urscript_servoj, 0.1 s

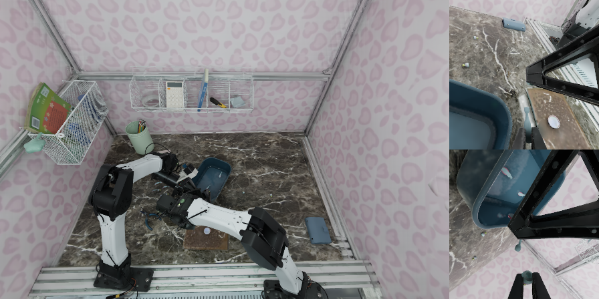R joints 67 118 98 -63 58 -44, 290 26 151, 81 -27 -53, 59 42 69, 10. L joints -13 119 82 -67 70 85, 301 72 116, -30 -90 -32, -92 19 34, 8. Camera -91 -70 877, 64 5 -76, 7 -100 0
servoj([1.1769, 2.0680, 1.7087, -1.0939, 1.0199, -0.7606]) # right
rq_move(227) # right
servoj([-0.2212, 2.0802, 1.4303, -1.1748, 1.2246, 1.4812]) # left
rq_move(233) # left

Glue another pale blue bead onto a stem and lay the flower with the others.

servoj([1.1755, 2.0924, 1.7066, -1.0907, 1.0236, -0.7637]) # right
rq_move(255) # right
servoj([-0.2243, 2.0799, 1.4499, -1.1954, 1.2475, 1.4914]) # left
rq_move(255) # left
